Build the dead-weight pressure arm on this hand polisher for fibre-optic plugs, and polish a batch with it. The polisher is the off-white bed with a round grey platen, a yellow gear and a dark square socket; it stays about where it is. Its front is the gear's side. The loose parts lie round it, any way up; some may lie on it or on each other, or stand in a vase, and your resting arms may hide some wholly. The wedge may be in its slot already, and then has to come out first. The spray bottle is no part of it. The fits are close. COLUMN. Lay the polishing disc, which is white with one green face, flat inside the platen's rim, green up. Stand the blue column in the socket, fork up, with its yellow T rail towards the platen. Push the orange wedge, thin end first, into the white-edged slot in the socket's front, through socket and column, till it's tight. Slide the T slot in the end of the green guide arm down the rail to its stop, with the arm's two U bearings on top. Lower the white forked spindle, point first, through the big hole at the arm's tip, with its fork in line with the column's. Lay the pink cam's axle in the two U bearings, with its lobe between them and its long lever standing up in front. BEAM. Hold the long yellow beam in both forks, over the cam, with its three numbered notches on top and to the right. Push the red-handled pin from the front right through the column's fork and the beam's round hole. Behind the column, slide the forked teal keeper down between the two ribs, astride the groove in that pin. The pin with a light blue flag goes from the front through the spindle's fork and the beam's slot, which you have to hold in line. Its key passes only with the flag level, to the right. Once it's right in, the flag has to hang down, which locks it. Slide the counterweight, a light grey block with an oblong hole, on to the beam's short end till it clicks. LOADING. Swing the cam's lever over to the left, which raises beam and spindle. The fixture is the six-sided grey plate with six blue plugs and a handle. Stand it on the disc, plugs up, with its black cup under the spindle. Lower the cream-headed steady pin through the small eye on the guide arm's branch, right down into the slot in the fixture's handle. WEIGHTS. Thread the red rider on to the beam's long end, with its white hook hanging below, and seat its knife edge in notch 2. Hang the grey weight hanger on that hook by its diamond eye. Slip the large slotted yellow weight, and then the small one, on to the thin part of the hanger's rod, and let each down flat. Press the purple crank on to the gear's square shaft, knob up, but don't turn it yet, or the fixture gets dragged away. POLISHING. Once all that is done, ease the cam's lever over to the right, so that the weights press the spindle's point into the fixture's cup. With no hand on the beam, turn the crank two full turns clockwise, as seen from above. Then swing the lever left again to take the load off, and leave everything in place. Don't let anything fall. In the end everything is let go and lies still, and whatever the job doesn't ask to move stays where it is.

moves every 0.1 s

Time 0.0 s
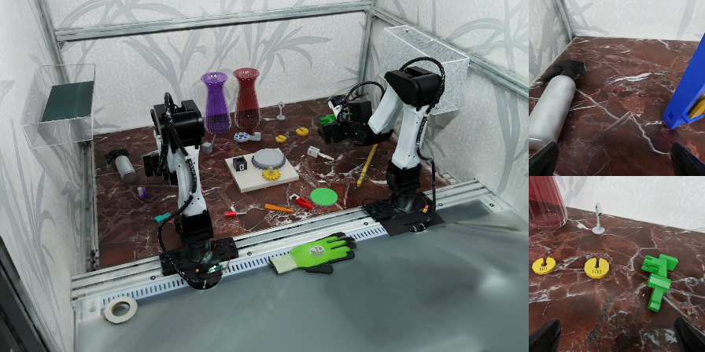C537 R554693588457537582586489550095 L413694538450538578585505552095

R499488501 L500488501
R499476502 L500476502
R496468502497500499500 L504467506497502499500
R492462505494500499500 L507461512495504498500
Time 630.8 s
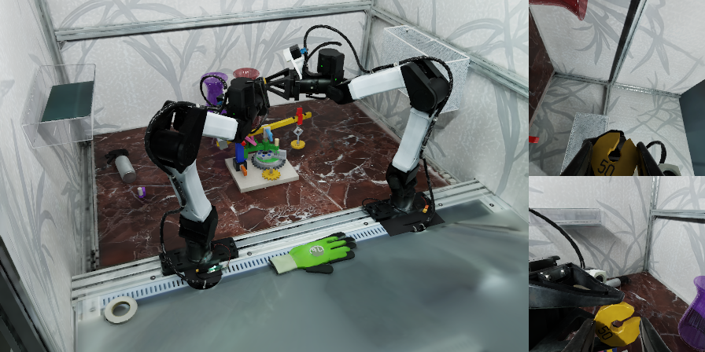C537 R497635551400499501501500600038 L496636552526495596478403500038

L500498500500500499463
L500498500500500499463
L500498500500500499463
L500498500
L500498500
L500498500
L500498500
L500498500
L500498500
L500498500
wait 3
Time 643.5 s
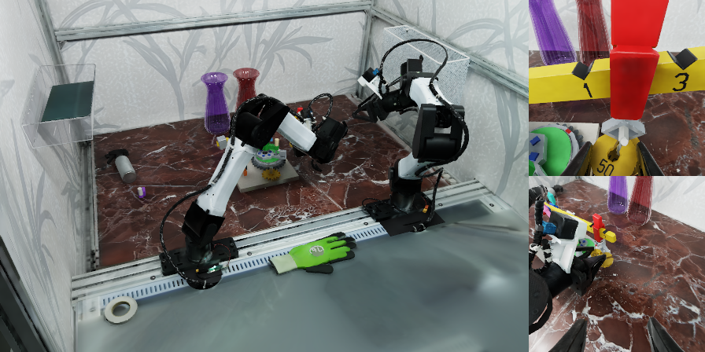C537 R567658552424550541547500588051 L524689562461526588592502540038

L505502507499503499490
L505502508499503499490
L505502508499503499490
L506502508499503499490
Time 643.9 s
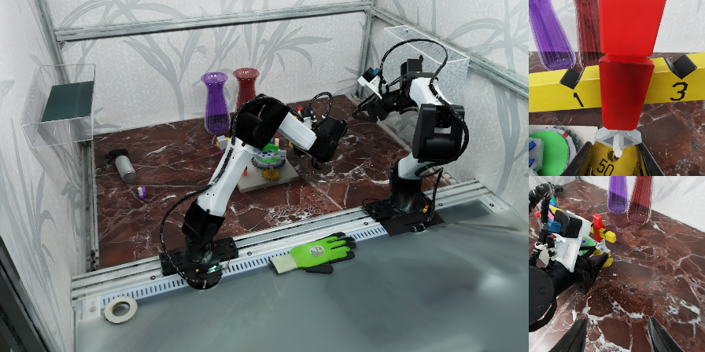C537 R567658552424550541547500588051 L524689564461526588592503540038

L506502508499503499490
L505502506499502499490
L505502504499502499490
L504503502499503499490
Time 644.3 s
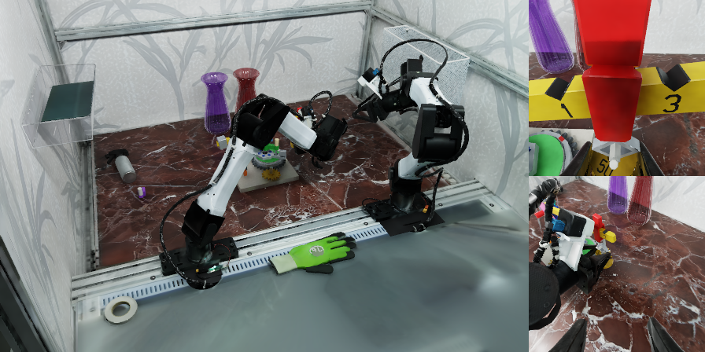C537 R567658552424550541547500588052 L524688565461526588592502540038

L504503502499503499490
L504504501498503499490
L503503501
L502503501
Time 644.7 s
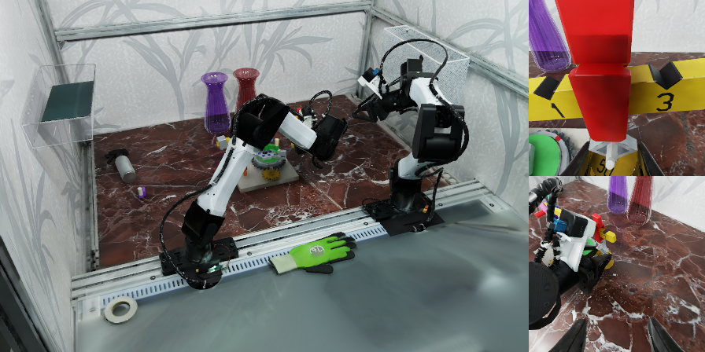C537 R567658552424550541547500588052 L525689566463527589592502538038

L501502500
hold
hold
hold
